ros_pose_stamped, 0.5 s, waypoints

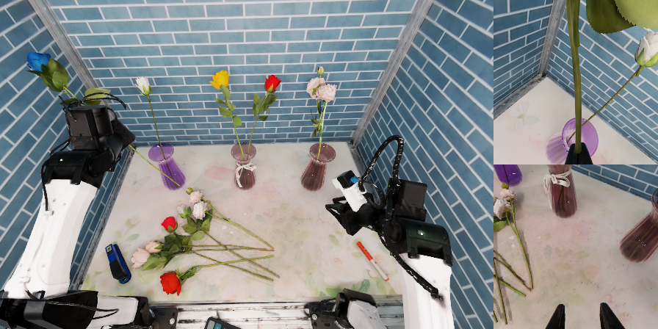R 238 -265 285, 65 45 -61, 57 -82 0, 27. L 419 347 414, 84 32 -43, 49 -78 38, 1. Camera -60 -25 846, 63 0 -78, -2 -100 -2
right_pose: {position: {x: 0.2384, y: -0.2654, z: 0.2855}, orientation: {x: -0.857, y: -0.269, z: -0.419, w: 0.130}}
right_gripper: {position: 0.0267}
left_pose: {position: {x: 0.4189, y: 0.3472, z: 0.4143}, orientation: {x: 0.780, y: 0.328, z: 0.532, w: 0.018}}
left_gripper: {position: 0.0007}

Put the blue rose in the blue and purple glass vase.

right_pose: {position: {x: 0.2382, y: -0.2652, z: 0.2854}, orientation: {x: -0.858, y: -0.269, z: -0.419, w: 0.131}}
right_gripper: {position: 0.0256}
left_pose: {position: {x: 0.4733, y: 0.3711, z: 0.4836}, orientation: {x: 0.719, y: 0.274, z: 0.638, w: 0.036}}
left_gripper: {position: 0.0000}
